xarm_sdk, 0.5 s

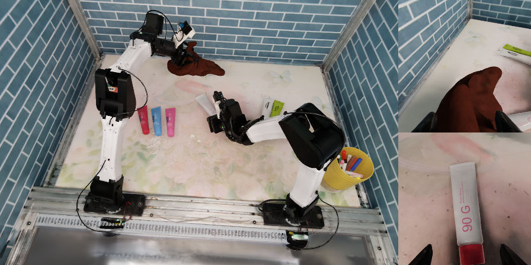R 369 -35 40, 69 35 -63, 46 -89 1, 69. L 563 75 191, 29 -85 -44, -94 -33 3, 59. Camera -180 18 830, 51 2 -86, 6 -100 2
right.set_servo_cartesian([369.4, -35.1, 40.4, 179.2, -50.8, 27.9])
right.set_gripper_position(629)
left.set_servo_cartesian([562.6, 75.1, 191.1, 176.7, -63.8, -67.5])
left.set_gripper_position(538)

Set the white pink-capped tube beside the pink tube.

right.set_servo_cartesian([384.2, -29.4, 5.4, 179.3, -50.8, 33.0])
right.set_gripper_position(598)
left.set_servo_cartesian([562.4, 75.1, 191.0, 176.7, -63.8, -67.4])
left.set_gripper_position(287)
